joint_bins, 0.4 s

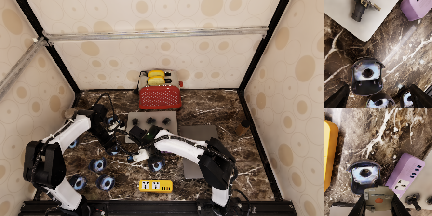R joints 56 104 82 -61 4 -52, 217 -16 99, 13 6 -99, 95 29 14, 36. L joints -15 101 75 -64 16 38, 296 192 91, -8 -26 -96, -77 -60 23, 92. Camera -110 -72 903, 61 0 -79, -4 -100 -3

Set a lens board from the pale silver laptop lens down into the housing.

127 135 136 120 125 130 71 126 115 110 143 114 140 254
